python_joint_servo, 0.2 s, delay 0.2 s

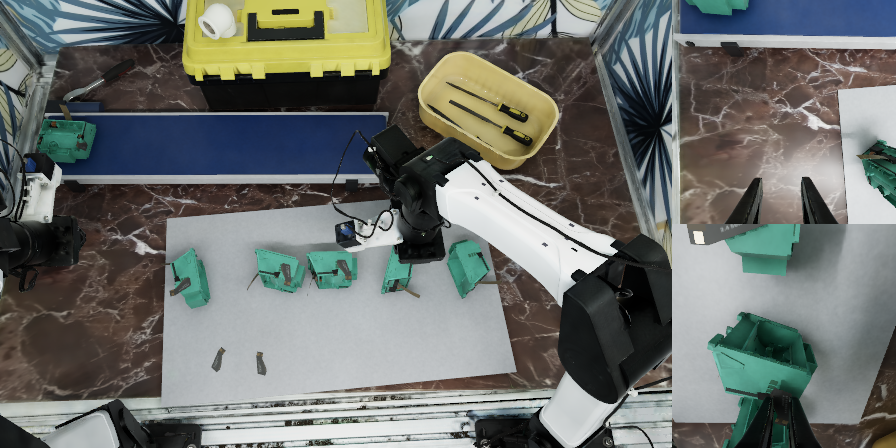R joints 34 106 81 -65 2 -60, 283 -115 96, 0 -1 -100, 100 7 0, 13. L joints 23 75 56 -48 10 20, 288 393 143, 42 -1 -91, 0 -100 1, 31. Camera -4 6 871, 39 -1 -92, -2 -100 0
right.servo_j([0.590, 1.843, 1.414, -1.141, 0.030, -1.052])
right.gripper.move(0.013)
left.servo_j([0.402, 1.307, 0.982, -0.832, 0.169, 0.353])
left.gripper.move(0.031)

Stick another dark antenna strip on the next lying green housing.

right.servo_j([0.590, 1.855, 1.409, -1.135, 0.032, -1.061])
right.gripper.move(0.010)
